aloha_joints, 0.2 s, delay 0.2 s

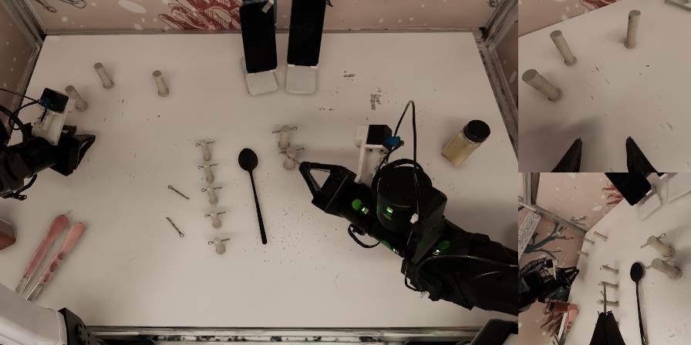R joints 42 75 24 34 0 58, 281 -43 163, 70 65 -31, 17 -57 -81, 3. L joints 27 104 46 10 38 40, 408 395 63, 75 -30 -60, -43 -90 -9, 40. Camera 9 30 700, 44 1 -90, 1 -100 -1
[0.469, 1.813, 0.809, 0.179, 0.658, 0.690, 0.44, 0.736, 1.314, 0.423, 0.590, -0.004, 1.007, 0.03]

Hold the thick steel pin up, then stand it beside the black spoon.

[0.534, 2.039, 0.893, 0.498, 0.607, 0.402, 0.44, 0.736, 1.314, 0.421, 0.592, -0.004, 1.007, 0.00]
